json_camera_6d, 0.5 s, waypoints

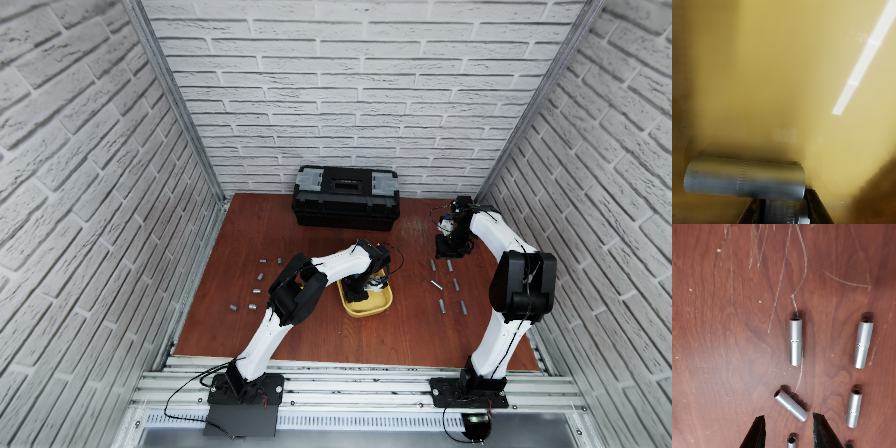R 367 111 934, -10 56 82, 100 7 7, 28. L 43 249 920, -20 66 73, 23 75 -62, 25. Camera 891, 1 -63 -78
{"right": {"position": [0.367, 0.111, 0.934], "rotation": [0.014, -0.826, 0.564, 0.995, 0.066, 0.072], "gripper": 0.028}, "left": {"position": [0.043, 0.249, 0.920], "rotation": [0.952, -0.044, 0.304, 0.232, 0.753, -0.616], "gripper": 0.025}}

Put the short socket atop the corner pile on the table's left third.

{"right": {"position": [0.364, 0.106, 0.924], "rotation": [0.014, -0.823, 0.567, 0.995, 0.065, 0.070], "gripper": 0.027}, "left": {"position": [0.051, 0.192, 0.854], "rotation": [0.952, -0.050, 0.301, 0.234, 0.754, -0.613], "gripper": 0.017}}
